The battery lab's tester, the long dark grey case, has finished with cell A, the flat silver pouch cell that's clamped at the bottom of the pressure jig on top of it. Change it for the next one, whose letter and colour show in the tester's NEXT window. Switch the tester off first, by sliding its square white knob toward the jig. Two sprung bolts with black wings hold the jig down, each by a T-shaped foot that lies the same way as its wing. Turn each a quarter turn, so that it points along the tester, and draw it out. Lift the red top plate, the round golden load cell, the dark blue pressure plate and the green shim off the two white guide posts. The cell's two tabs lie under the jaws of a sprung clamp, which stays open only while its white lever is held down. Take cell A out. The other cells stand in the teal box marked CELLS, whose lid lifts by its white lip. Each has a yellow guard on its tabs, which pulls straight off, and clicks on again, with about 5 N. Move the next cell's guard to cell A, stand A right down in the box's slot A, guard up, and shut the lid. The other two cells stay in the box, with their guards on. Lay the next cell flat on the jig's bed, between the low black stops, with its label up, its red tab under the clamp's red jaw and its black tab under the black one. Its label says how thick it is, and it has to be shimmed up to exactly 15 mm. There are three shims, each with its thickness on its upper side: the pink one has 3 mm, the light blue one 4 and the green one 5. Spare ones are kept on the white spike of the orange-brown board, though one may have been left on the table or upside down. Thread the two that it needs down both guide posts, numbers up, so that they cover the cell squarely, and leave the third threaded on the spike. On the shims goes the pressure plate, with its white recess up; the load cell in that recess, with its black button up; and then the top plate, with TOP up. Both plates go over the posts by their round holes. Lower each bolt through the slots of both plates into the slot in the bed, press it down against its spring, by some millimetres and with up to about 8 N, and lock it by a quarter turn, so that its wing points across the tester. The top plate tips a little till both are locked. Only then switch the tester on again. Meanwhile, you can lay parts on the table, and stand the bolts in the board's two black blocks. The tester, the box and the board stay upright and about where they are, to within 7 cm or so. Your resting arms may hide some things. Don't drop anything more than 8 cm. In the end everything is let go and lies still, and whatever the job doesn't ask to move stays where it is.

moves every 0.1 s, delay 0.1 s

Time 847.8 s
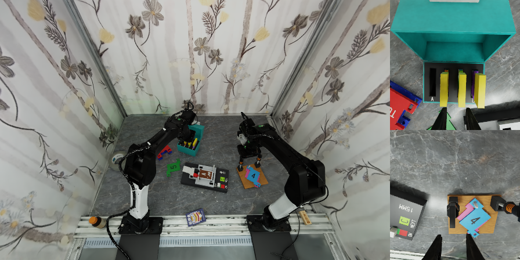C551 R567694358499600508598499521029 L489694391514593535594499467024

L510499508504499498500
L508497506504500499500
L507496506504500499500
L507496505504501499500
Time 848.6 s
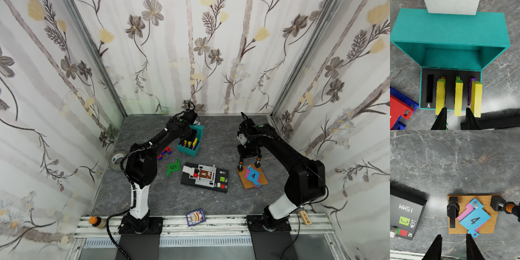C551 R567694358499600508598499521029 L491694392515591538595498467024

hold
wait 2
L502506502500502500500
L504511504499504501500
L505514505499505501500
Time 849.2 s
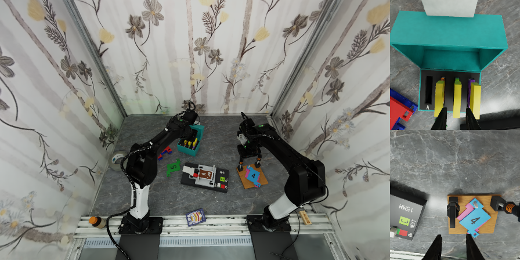C551 R567694358499600508598499521029 L492695393515591539594499467024

L503515502499504501500
L503510501500504500500
L502506499501503499500
L501508498
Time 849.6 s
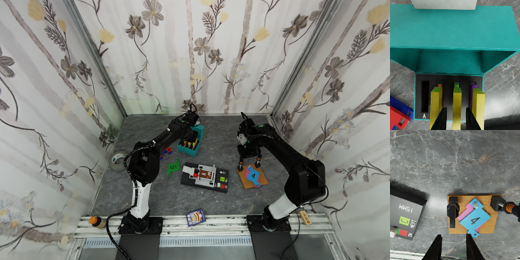C551 R567694358499600508598499521029 L492699394514592537594500465024

L500509497
L500507497
L501504498
hold
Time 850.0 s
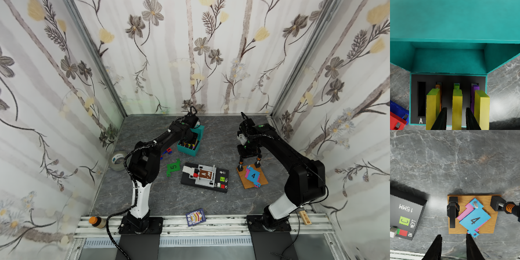C551 R567694358499600508598499521029 L492703393514592537594500465024

L501497499
L501497498
L500497497
L500497497
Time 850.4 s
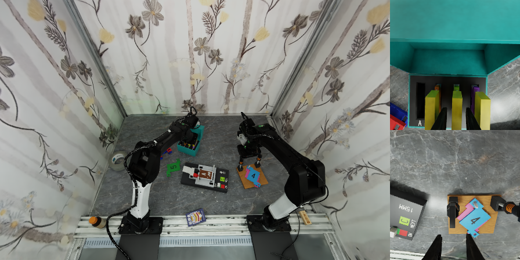C551 R567694358499600508598499521029 L492703394514592537594500465024

L500496498
L500495499500501499494
L500494499500500499494
L500494500501500499488
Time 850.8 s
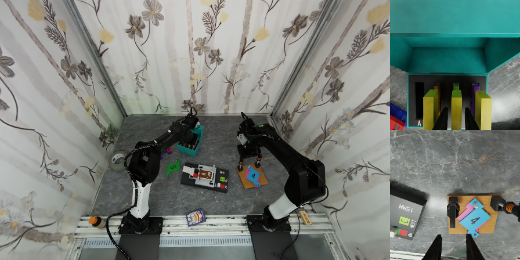C551 R567694358499600508598499521029 L492704393514592537593500464019

L499494500501500499490
L499495500501500499492
L499496500500500500494
L499497501500499500495
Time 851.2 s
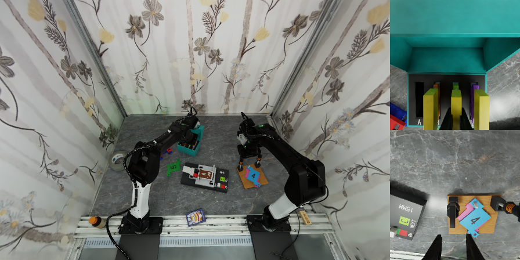C551 R567694358499600508598499521029 L492703393515592537593500463010

L499497501500499500495
L500497501500499500504
L500497501
L500497501
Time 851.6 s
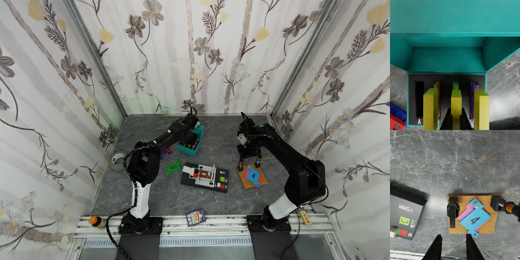C551 R567694358499600508598499521029 L492703393515592537593500463010

L500498501
L500498501
L500498501
hold
hold
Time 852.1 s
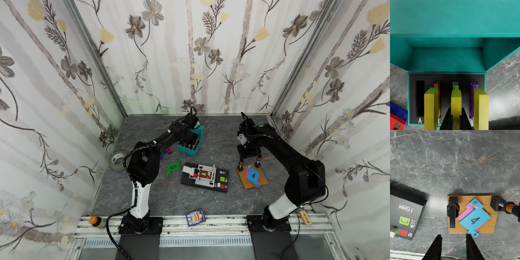C551 R567694358499600508598499521029 L492703393515592536593500463010

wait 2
L500494500
L500488499
L500481499
L500475499
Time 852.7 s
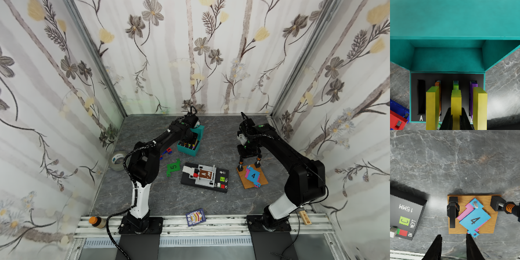C551 R567694358499600508598499521029 L492701393515592536593500464010

L500472499
L500471499
L500471498
L499472498
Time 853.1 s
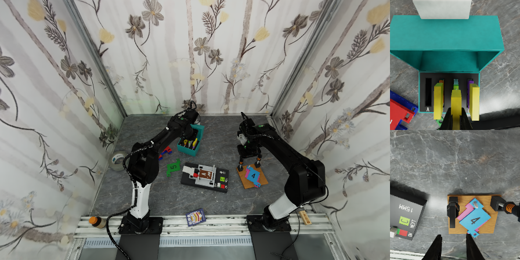C551 R567694358499600508598499521029 L492693393515592537593500464010

L499470497
L499469497
L499482497
L499498496497501501500
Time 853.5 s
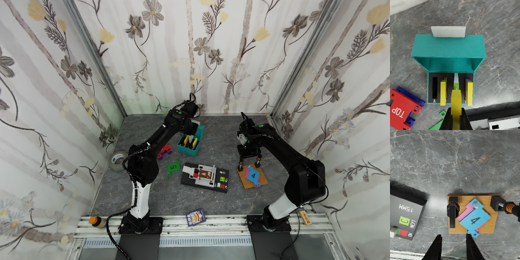C551 R567694358499600508598499521029 L493677394517590541593499464010

L498514495495501503500
L499516497496501502500
L501515499497501502500
L501514500
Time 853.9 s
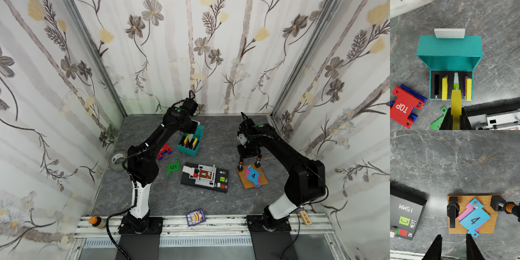C551 R567694358499600508598499521029 L492677393516591539593499464010

L501514500
L501513501
L502510502
L502506503
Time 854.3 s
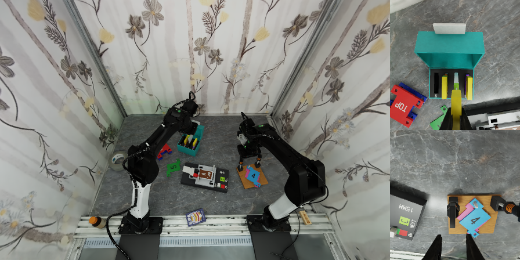C551 R567694358499600508598499521029 L492680392515592537593500464010

L502504502
L501501501
hold
hold
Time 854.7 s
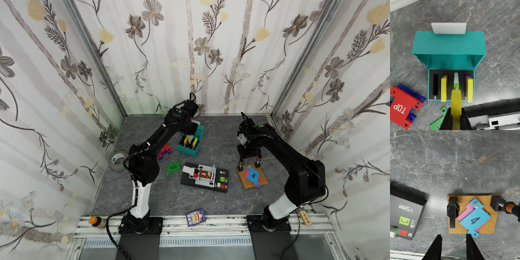C551 R567694358499600508598499521029 L492681393515592537593500464010

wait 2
R497493499501492503505 L501490498503508500500
R494487498502485507505 L501480497506515501500
R488482497503478510507 L501472492509521501500
R483477495504475512500 L500463487512524500500
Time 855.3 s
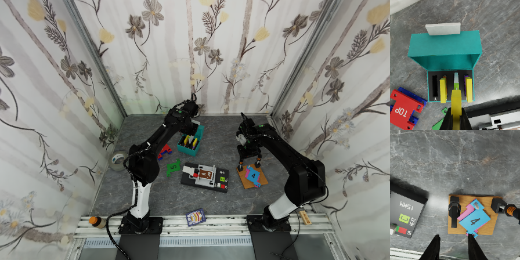C551 R567694358497600507596501528034 L493681393516592537590501456010

R478475494506473513506 L500457480515526499500
R475474494507472514500 L501454477516527498500
R473477494506472514506 L502458475517527498500
R472478494506472514505 L503464474517527498500
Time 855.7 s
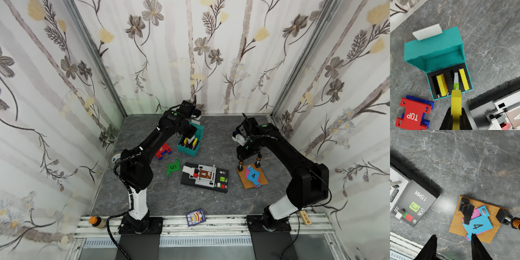C551 R562690356485599507586510550042 L493675386524589539577507436010

R471480493506472515507 L504472472516527499500
R469481491506471515505 L504475473516527498500
R468481490506471515506 L507476473517528498500
R468481490506471516500 L508477471517528497500
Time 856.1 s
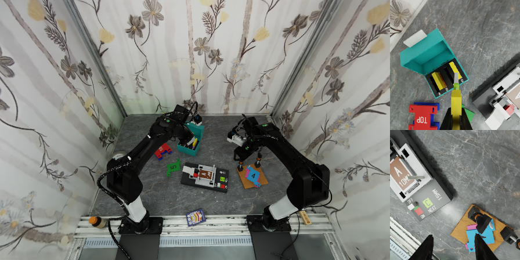C551 R555688354471596503567518572051 L491672376534585540556516418010

R468481491506471516507 L509478471517528497500
R468483491506471516505 L511479470517529497500
R467485490505471516507 L512481469517529497500
R467489489504471515500 L512484468516530497500
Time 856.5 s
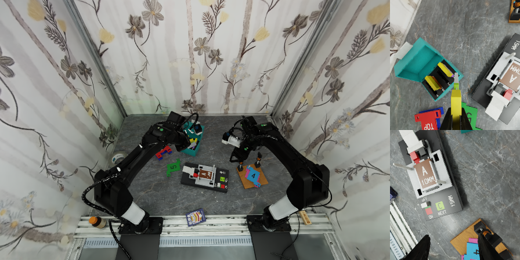C551 R547684352459591499544521588059 L492671367544581539533525409010

R468490489503471515506 L512485468516530497500
R468490489504472516500 L512486468516530496500
R469489488504472516507 L512487467516529496500
R469489487503472516505 L512488466516530496500
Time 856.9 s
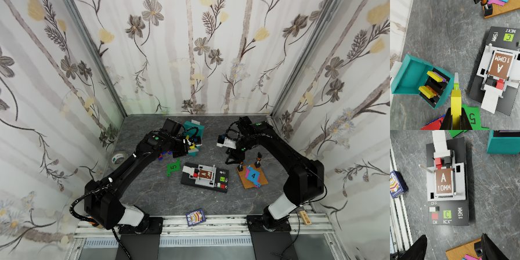C551 R539684350450586490517521596067 L493672358552578534508535407010

R468489487503471516506 L512489466516530496500
R469490487503471516500 L512490467516530496500
R470491485502472516500 L512492466515530496500
R471491485502472516500 L513493466515530496500
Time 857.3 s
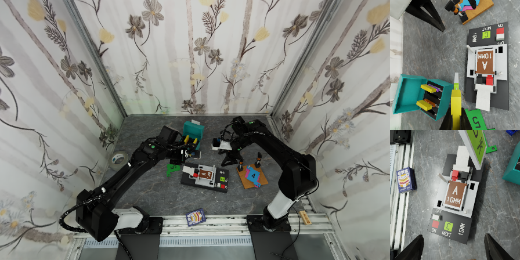C551 R531684348445581479488517598073 L494674348560575527483545412010

R471491484502472516500 L513495465514530496500
R472492483501472516500 L512496465514530496500
R480491485500480513500 L510493474511522496500
R482492485499482512500 L510493476510521496500
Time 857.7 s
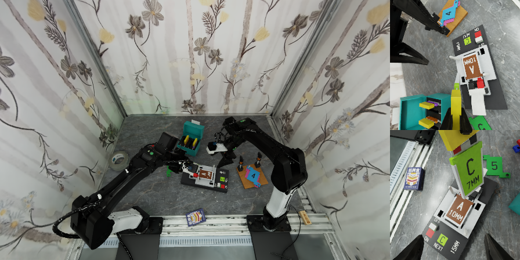C551 R523684346443576467461511592073 L496676340565574519462553424010

R484492486499484511500 L510494477509520496500
R483493487499484511500 L510496476508519496500
R487494488497488508500 L508495481506515495500
R489495487497490507500 L509493484505513495500
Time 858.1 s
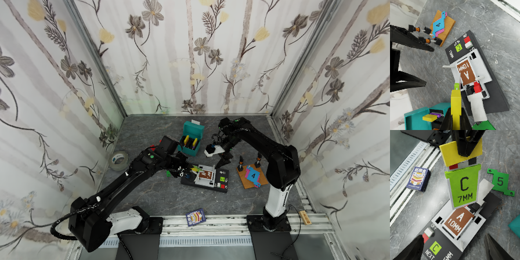C551 R520684344444573461448506585073 L497678335567573513450557435010

R489495488497492507500 L509493486505512495500
R489496487496492506500 L510494486504512495500
R488497488496493506500 L509495485504512496500
R489498489496493506500 L509495486504511496500
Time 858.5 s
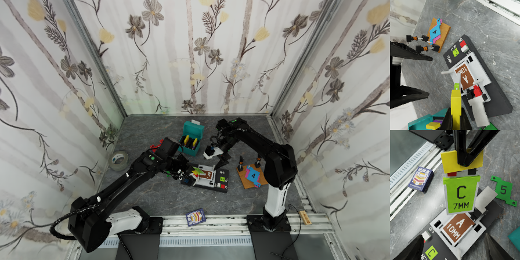C551 R518685343444571458442503581073 L498679333568573511446560441010

R489497489496493506500 L509496485503511496500
R490496490496495505500 L508496487502509496500
R493495491496497504500 L507494489501507495500
R495493492496498503500 L506493491500505495500
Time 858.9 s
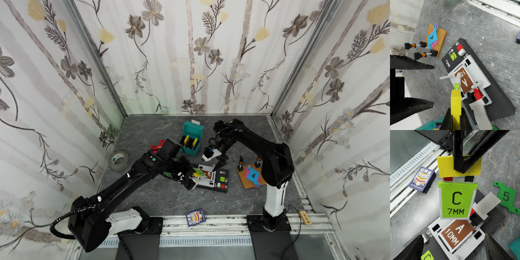C551 R516686341445570455437501578073 L499680331568573509441561448010

R496493493495499503500 L505492492500504495500
R496493493495499503500 L505492492499504495500
R496493493495500503500 L505492492499504496500
R496494494495500502500 L504492493499503496500
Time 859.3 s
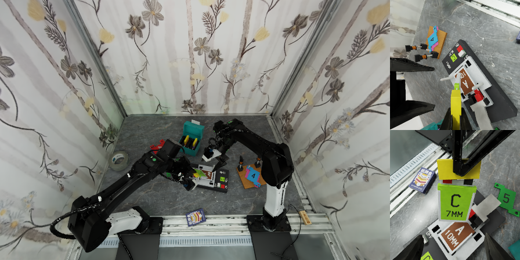C551 R515686341444569453436501577073 L500680330570572507441563449010

R497496496497500501500 L503493495500502497500
R498497498 L501495497
L501498499
hold
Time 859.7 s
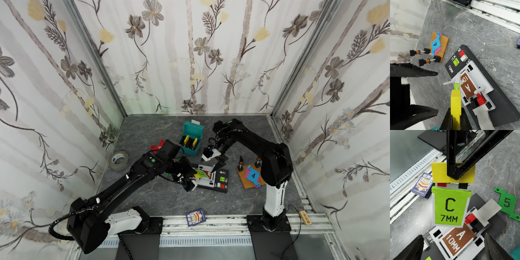C551 R514685339444567451436502577073 L501678329572569506442564450010

hold
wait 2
R496505493495503501500
R492507487492506502500
R489510483489507502500
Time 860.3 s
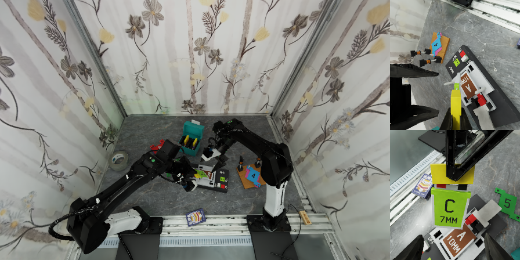C551 R514685339443566450437504577073 L501678329572569506442565451010

R489507485492507502500
R489500490496506503500
R491498493499505504500
R493496495500504504500
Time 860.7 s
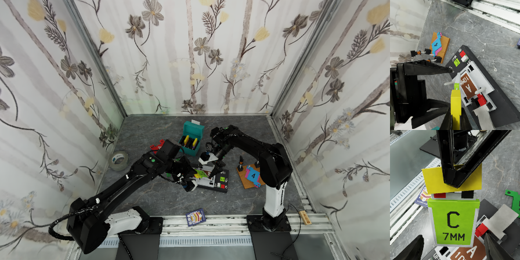C551 R511690334441561446441513580073 L501678329572569506442565451010

R494497495501503503500
R494498495501502503500
R494499494502502502500
R495498495502502502500
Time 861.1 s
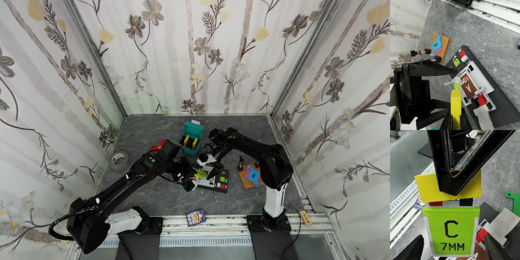C551 R509691332440559447442514580073 L501678329572569506442564450010

R497496497502502502500
R499495499502501503500
R500494499502501503500
R501495498502501503500
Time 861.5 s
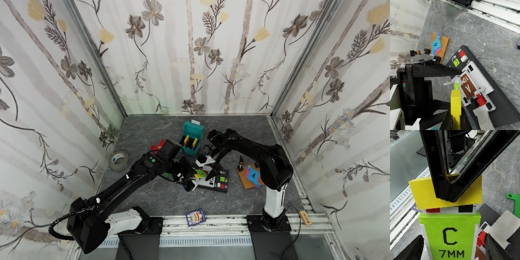C551 R508692332439559447443514581073 L501678329572569506442564450010

R501495498502501502500
R501495499
R500496500502501501460
R500499500501500501460
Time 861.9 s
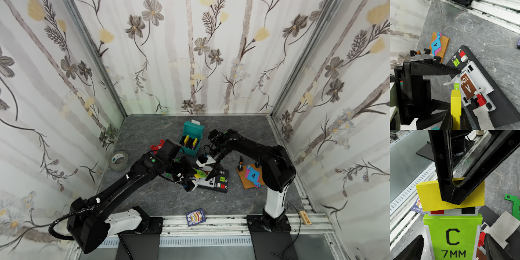C551 R508690331438559449443511581055 L501678329572569506442564450010

R501501500500500500460
R501501500500500500460
R500501500500500500460
R501501500500500500460
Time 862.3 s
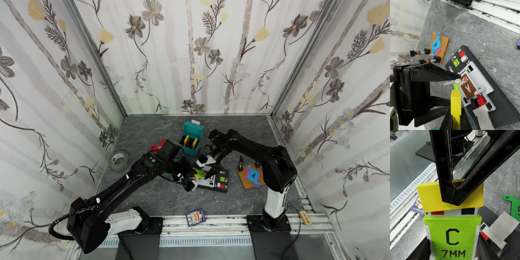C551 R508690331438559449443511582054 L501678329572569505442564450010

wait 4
L500500500498502500500
L500501500495504499500
L501501500493506499500
R499498500 L501500498492508498500
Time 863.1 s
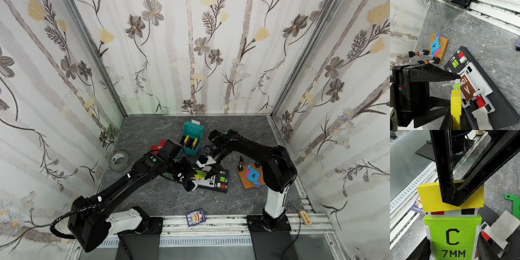C551 R508691331438560449443511582054 L502679329572570502441563449010

R499498500 L498495496494507498500
R499498500 L495490494496505498500
R500499500 L493487493498503499500
R501501501 L491485492498503499500
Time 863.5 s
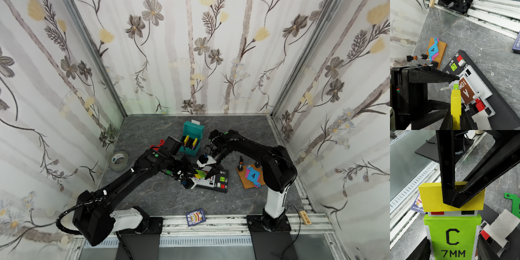C551 R508691331437559449444511582054 L501679329572569497439561450010

R502502501 L492487492497502499500
R503504501 L491486491498502499500
R504507501 L490485491498502499500
R505508502501499497490 L490484491
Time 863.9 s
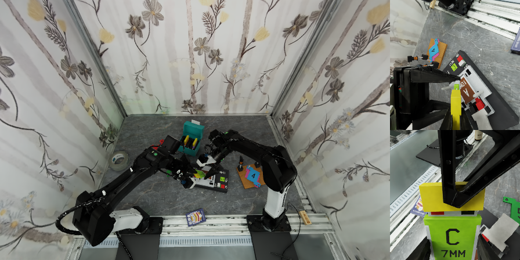C551 R507690331436557448443510582054 L501678329572569496439561449010

R506509502501499497490 L489483490
R508511502502499496490 L489482490
R509513502502499495490 L488482490
R510514503502499494490 L489483491
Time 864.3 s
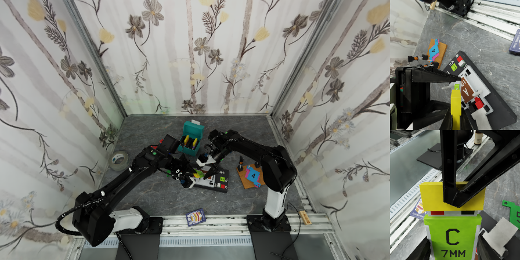C551 R506689331434554447443509581054 L500676329572569495439560449010

R511514503502499493490 L490484491
R511515503503499493490 L491484491
R511516503503499492490 L491485491
R512516503503499492490 L491485491
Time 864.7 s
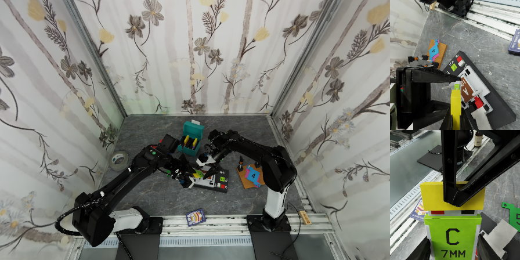C551 R506688331434553447442509581053 L500676329572569495438560449010

R512516504503499492490 L491485492
R512516504503499492490 L492485492
R512516504503499492490 L492485492
R512516504503499492490 L492485492
R513517504504499491490 L492487492
R513519505504499491490 L493488493
R514519505504499491490 L493488493
